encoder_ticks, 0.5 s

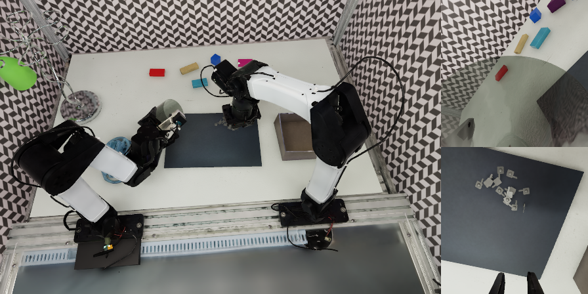R joints 38 97 77 -62 2 27, 270 -107 108, 10 2 -99, 17 -99 -1, 20. L joints -41 94 17 62 -31 43, 328 138 94, 95 -14 -26, -29 -60 -75, 77. Camera -182 -31 836, 46 -1 -89, -7 -100 -2
2476,3157,2922,1345,2073,2359,20,1582,3122,2236,2750,1694,2536,77

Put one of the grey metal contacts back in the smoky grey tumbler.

2478,3170,2924,1322,2072,2361,20,1582,3114,2226,2775,1716,2524,66
